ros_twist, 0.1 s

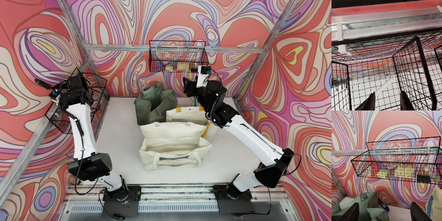R 416 -56 467, 95 30 0, 30 -94 -15, 67. L 307 513 351, 24 66 -71, 96 -25 10, 30. Camera -119 80 886, 63 -2 -78, -1 -100 1

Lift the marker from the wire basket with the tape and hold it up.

right_twist: {linear: {x: 0.004, y: 0.001, z: 0.013}, angular: {x: 0.02, y: -0.01, z: -0.01}}
right_gripper: {position: 0.068}
left_twist: {linear: {x: -0.016, y: 0.027, z: -0.049}, angular: {x: 0.19, y: 0.02, z: 0.49}}
left_gripper: {position: 0.030}
